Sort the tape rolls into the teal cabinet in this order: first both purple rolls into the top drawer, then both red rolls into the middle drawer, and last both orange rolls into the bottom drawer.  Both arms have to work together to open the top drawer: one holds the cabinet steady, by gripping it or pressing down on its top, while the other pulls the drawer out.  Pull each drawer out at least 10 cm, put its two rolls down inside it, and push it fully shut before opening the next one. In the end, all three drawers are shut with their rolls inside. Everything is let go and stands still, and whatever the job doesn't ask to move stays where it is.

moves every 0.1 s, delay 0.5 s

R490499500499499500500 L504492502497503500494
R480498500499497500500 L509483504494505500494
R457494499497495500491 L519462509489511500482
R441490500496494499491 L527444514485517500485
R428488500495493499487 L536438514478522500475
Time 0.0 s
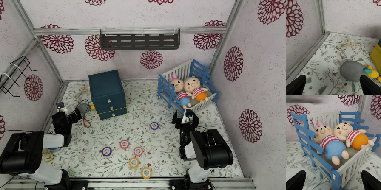C550 R559685376517508598598503482094 L381692388465528589593502536093

R426491500493495499492 L544446509469526501483
R425497499491496499488 L552463505463528501475
R425498499490497498492 L557474502460528501483
R425498499490497498487 L565495504458528501475
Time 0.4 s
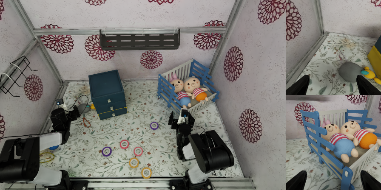C550 R549685376510510599599502489088 L383684391469532589595503532078

R425501499489497497491 L571508504458527501483
R424502499489496496488 L568522501462525501479
R423502499490495496492 L562527498466522501488
R423502498490494496488 L544528491472516501490
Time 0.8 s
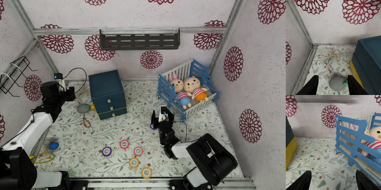C550 R520679375495513599600502505073 L394653402488543590599508510046

R423502497490494496492 L532522490478512501500
R432502497491494496491 L517515485485508501500
R440502497492495496494 L509507486491505500500
R459506497493497496494 L505504487494503500500
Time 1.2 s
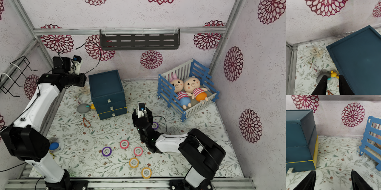C550 R491675376485520597599501515058 L417650413509568573598508481017

R470507498494498497500 L504500491497503499500
R485508497496499497500 L505499493498503499500
R492506498497500498500 L505498494498503499500
R495504498 L504498495
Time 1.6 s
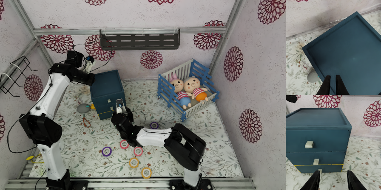C550 R465672376475527593597501525045 L426656414515580558595504469009

R495502498 L503497497
R494501498 L502500499
R494500498
R495500499
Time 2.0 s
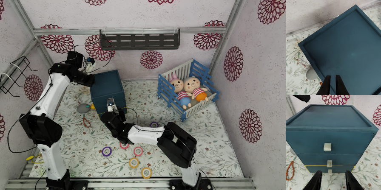C550 R457673376474532591596499528041 L427658412516582555595503468009

R497500500
hold
hold
hold
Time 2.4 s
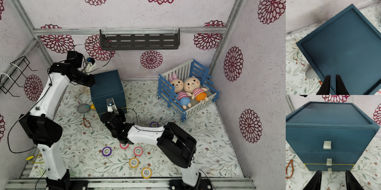C550 R456674376474533591596499528041 L427657411517582554594502466009

hold
hold
hold
hold
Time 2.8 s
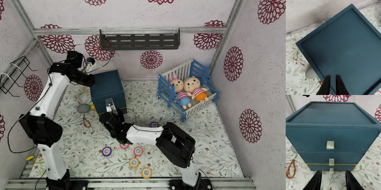C550 R455674375474534591596500528041 L427657411517582554594502466009

R497495505 L500508501
R493491510501501501500 L500516501
R490489519 L500521500
R490491526501502500500 L500515499
R493497526 L500502501505499499500
R500500500500500500500 L500500500500500500500
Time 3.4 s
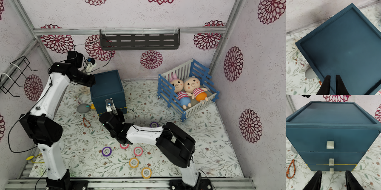C550 R455674375474534590596500528041 L428657411517583554594502466009

R500500500500500500500 L500500500500500500500
R501500498
R500494500 L500502498
R501494501 L500503497
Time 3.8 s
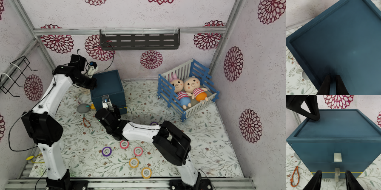C550 R450670380474531591596502527041 L428665412517585551594502466009

R501494501 L500502498
R501494501 L500502498
R501494501
R501495501
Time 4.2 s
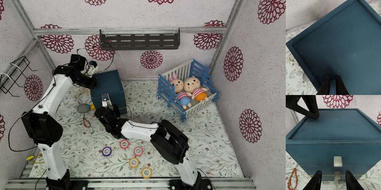C550 R449671381475532591597502526041 L428664413517584552594502466009

R501495501
R501495501
R503495503501500499500 L500502500
R504495506 L500504500
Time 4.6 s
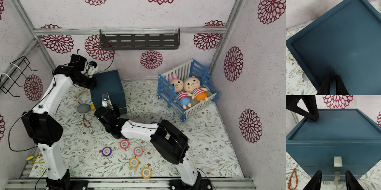C550 R449671381475532591597502526041 L428664412517584551594502466009

R505496509 L500505500
R504496511 L499506500
R502497513 L499507500
R499498514 L499508499
R497501512 L499510497
R496507511499498497500 L499512496
R497513507498498496500 L499512496
R497516505497498495500 L499512496497500501500
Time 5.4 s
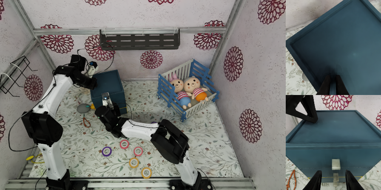C550 R450669383475531592597502525041 L428665412517584552594502466009

R498516503497498495500 L499512495496500501500
R498514503498498496500 L498512495496500501500
R499514502498498496500 L498512495496500501500
R499514502498498496500 L498512495496500501500
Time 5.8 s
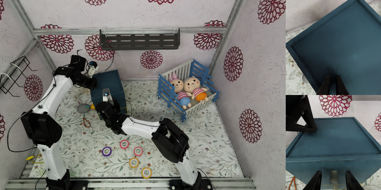C550 R450665386475528593597504525041 L428665413517583554594502466009

R499513502498498497500 L498511495496500501500
R500510501498499498500 L498511495496500501500
R500505500 L499511495496500501500
R501502500 L498512495496500501500
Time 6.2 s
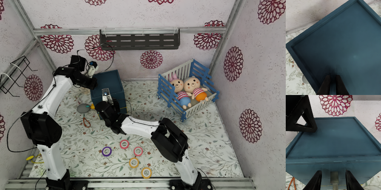C550 R450666387475529592597503525041 L428664413517582554594502466009

L498511495496500501500
L498511495496500501500
L498511495495500501500
L498511495495500501500
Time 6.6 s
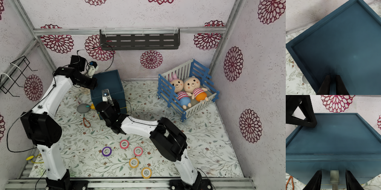C550 R449669387475531592596501526041 L428664413518582554594502466009

R502503500 L499511495495500501500
R503505501 L499511495495500501500
R502505501 L499511495495500501500
R502505500 L498511495495500501500
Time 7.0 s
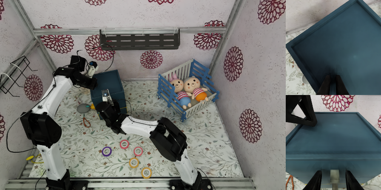C550 R449669387474532591596501527041 L428664413518582554594503466009

R501504500501500500467 L499511495495500501500
R500504500501500500467 L498511495495500501500
R500504500501500500484 L499511495495500501500
R500503500501500500494 L498511495495500501500
R503503490501500500494 L499511496496499501500
R506503480500500500494 L499510496496499501500
R513504459 L499510496496499500500
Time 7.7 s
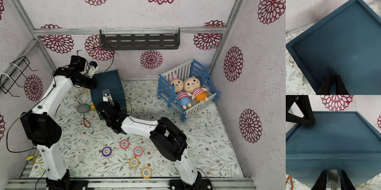C550 R450670388475532591596501526020 L428664413518582554594503466009

R520504442 L499510496496500501500
R523504431 L499510496496500501500
R523504429 L499510496496500501500
R522504432 L499510496496499501500
